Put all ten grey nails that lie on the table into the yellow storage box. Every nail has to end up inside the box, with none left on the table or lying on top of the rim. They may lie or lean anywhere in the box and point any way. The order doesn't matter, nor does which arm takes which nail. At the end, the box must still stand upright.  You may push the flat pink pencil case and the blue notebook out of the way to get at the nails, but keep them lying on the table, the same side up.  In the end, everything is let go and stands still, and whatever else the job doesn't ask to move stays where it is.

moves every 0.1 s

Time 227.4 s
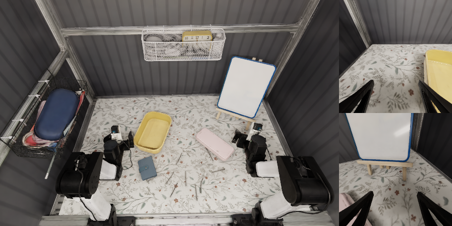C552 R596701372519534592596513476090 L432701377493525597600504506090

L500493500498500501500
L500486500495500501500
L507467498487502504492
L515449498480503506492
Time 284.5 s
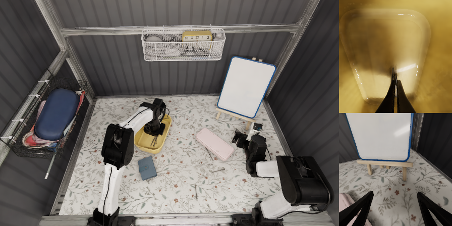C552 R596701372519534592596513476090 L478719381503600509595499470003

L500490502
L501490502
L500492501
L500496500
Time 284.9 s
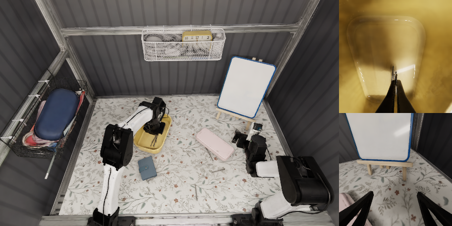C552 R596701372519534592596513476090 L478716382504599511595499470003

hold
L500502499
L500503499
L500502499
L500502499
L500502499
L500502499
L500502499
L500502499
L500502499
L500501499499500500526
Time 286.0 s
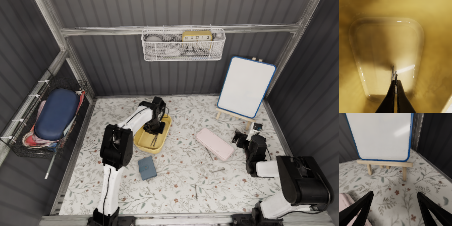C552 R596701372519534592596513476090 L478716382505599511595499470003

L500500499499500500526
L501494498499499500519
L502488496
L504469493501499499500
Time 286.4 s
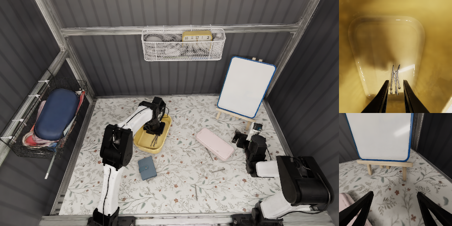C552 R596701372519534592596513476090 L478715381504599510596499470028

L506449492503498498500
L512431487504497498500
L518421481505497497500
L527434462502495498500
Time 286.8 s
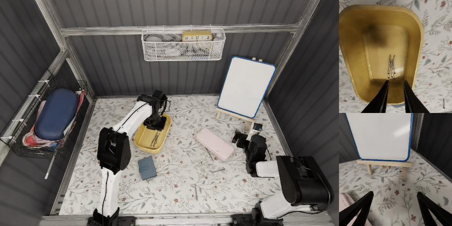C552 R596701372519534592596513476090 L481701379506599514596498472028

L532452445498493499500
L536479431494491501500
L538500425492490502500
L537513426492488503500
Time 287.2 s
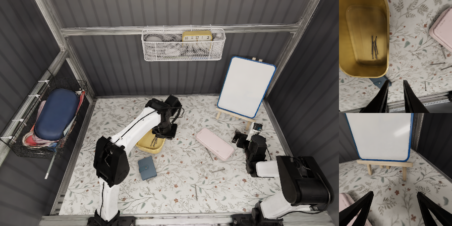C552 R596701372519534592596513476090 L495690356507599510597496475028

L538514431494486503500
L539511434496485502500
L541509436498485501500
L542509436498485501500
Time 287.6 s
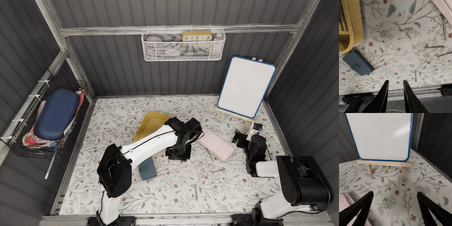C552 R596701372519534592596513476090 L506695335502600504598499481028

L542510437498485501500
L540514440498484501500
L538521441497484502500
L527537456496485503500
